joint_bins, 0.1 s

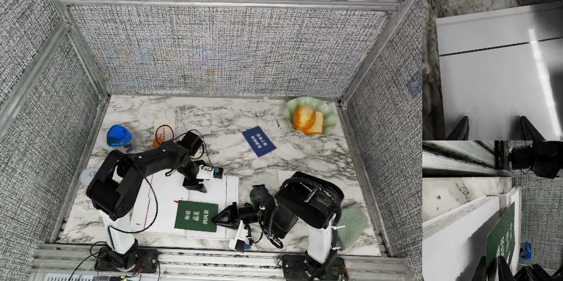R joints 47 113 17 72 -48 -101, 132 18 43, -13 95 -28, 8 30 95, 11. L joints -29 106 63 -36 28 67, 270 61 38, -9 -49 -87, -99 16 1, 49. Camera -132 24 933, 56 2 -83, 4 -100 0

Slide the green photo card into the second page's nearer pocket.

131 118 133 97 134 119 36 128 128 128 128 128 129 139
